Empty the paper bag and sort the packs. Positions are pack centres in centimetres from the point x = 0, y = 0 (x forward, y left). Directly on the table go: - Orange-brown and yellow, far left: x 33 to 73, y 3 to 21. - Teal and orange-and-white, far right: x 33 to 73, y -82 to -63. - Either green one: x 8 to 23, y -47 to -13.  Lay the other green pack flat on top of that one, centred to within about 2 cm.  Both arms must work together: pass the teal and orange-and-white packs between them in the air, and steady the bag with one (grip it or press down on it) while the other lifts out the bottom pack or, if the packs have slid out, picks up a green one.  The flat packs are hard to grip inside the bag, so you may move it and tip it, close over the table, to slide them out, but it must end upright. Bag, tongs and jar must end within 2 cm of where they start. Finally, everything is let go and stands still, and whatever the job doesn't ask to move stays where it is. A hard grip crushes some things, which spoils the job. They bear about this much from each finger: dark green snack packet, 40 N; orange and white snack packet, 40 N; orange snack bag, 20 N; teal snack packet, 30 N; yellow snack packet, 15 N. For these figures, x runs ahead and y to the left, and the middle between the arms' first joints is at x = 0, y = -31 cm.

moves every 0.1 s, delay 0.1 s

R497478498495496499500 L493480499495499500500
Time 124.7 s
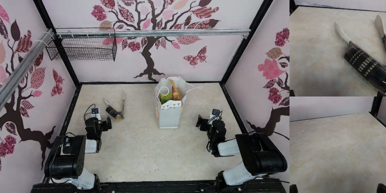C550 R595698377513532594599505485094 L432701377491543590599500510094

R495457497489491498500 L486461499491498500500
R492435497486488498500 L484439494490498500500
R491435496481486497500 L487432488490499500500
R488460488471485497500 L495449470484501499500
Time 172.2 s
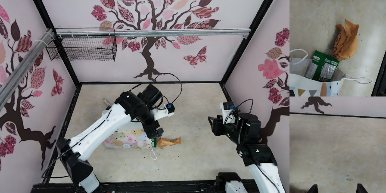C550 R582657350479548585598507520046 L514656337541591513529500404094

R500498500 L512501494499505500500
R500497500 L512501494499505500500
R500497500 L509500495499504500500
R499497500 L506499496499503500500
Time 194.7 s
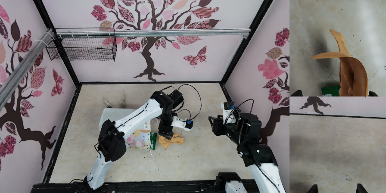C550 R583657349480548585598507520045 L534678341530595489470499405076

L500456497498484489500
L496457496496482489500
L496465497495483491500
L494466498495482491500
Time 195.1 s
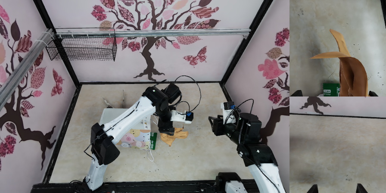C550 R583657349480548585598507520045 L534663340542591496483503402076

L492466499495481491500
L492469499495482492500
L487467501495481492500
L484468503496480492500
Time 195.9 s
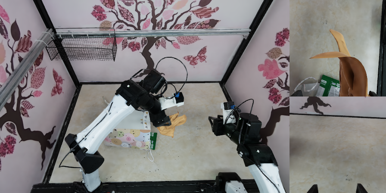C550 R583657349480548585598507520045 L525640340557581510514502401076

L472491513498479499500
L469497516498477500500
L474503517497479502500
L470503520498478502500
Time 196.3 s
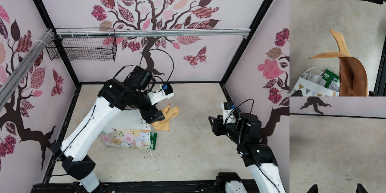C550 R583657349480548585598507520045 L515630341560577522534501406076

L468503523498477501500
L471505522498479502500
L469506523498478502500
L467508524498478502500
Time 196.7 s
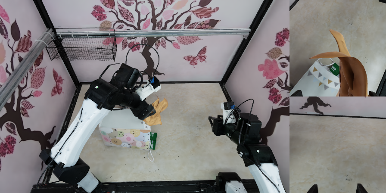C550 R583657349480548585598507520045 L504627345556576533551500414076

L468510524497479502500
L465511526498479502500
L464511526498479502500
L465512525498480502500
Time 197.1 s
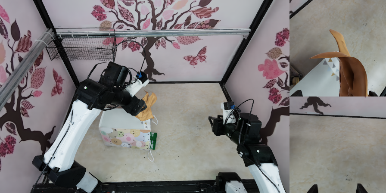C550 R583657349480548585598507520045 L493626350549576543566499425076

L464511525498479502500
L462511524498479502500
L463511524498479503500
R495507499498500505500 L460511523498479503500
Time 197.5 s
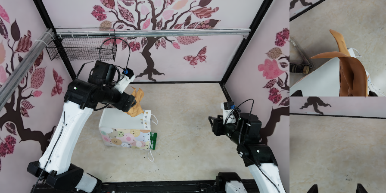C550 R583657349480548585598507520045 L481626354541576551579499439076

R489513497495499510500 L458512522498479503500
R486517496493499513500 L459513520497479502500
R481519496492498516495 L457513518497479502500
R479518496492498518495 L457513518497479502500
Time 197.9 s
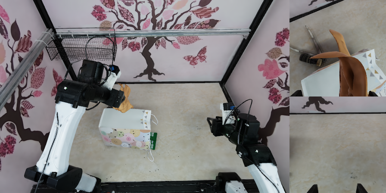C550 R581659349476550584597514519044 L468626358530576558589499455076

R479517496493498518500 L457514518497480502500
R479514497494498518500 L456515520497480503500
R478511498495498519500 L456516523497480502500
R478508498496498519500 L454516526497480502500
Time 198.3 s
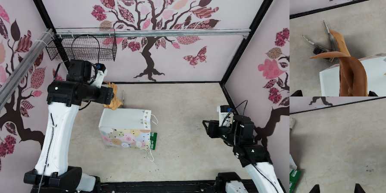C550 R576665348468552579593531518041 L455626361519576562596499472076

R483504499498499514500 L468516523497485502500
R483502499498499514500 L469519528497486502500
R482500500498498515500 L467521533497486502500
R480502499498498517500 L459523539497484502500
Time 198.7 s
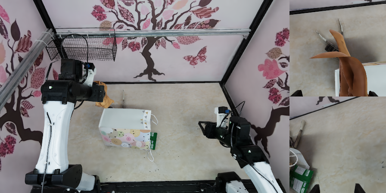C550 R571667347460550577588544517041 L444627363510577563599499486076

R483502499498498514500 L466521536497486502500
R482500499498498515500 L467521536498487501500
R481496500499498516500 L465519536499487501500
R479496500499497517500 L458519538500486502500
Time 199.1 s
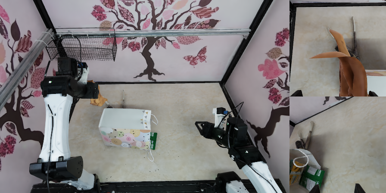C550 R566668347453547575581556515041 L435633369503580560600499498076

R483497499499497514500 L466517534500488502500
R483495499500498514500 L467519535500489502500
R482493499500498515500 L465519535500489502500
R479492499500497517500 L459522537500488502500
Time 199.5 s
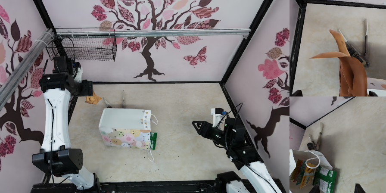C550 R562667347446542573573567515041 L426637375497582558600499507075

R484492500500498514500 L466520533499489502500
R484490499500498515500 L469525533499490502500
R483488499500497516500 L470527534498491502500
R481487498500497517500 L465532537498490501500
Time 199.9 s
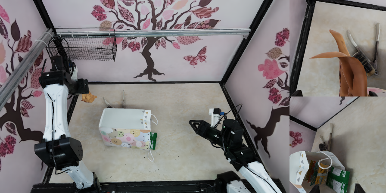C550 R558665347441536572564575514041 L418642381493583556599498514075

R485489498501497514500 L471528532498492501500
R484488500501497514500 L473531532498492501500
R483488501500497516500 L475532532498493502500
R479487502499496517500 L473535535498492502500
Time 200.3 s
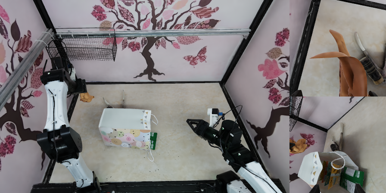C550 R553662347435527571551585515041 L411650388492585552598498520075

R477490504498496518500 L471542536496492502500
R475491507498495518500 L471546535495492501500
R475492509498495518500 L472545533496492501500
R473493510498495519500 L474546531496493501500
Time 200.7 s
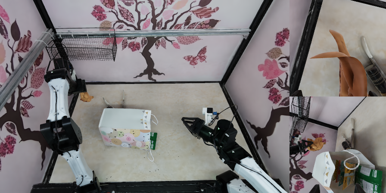C550 R546662348428521567537592511041 L405660396491587548597497523075

R471493509498495519500 L476547530496493502500
R471493508498494519500 L478548530495494502500
R470493508498494520500 L480551529495494501500
R469496507498494520500 L481553527494495501500
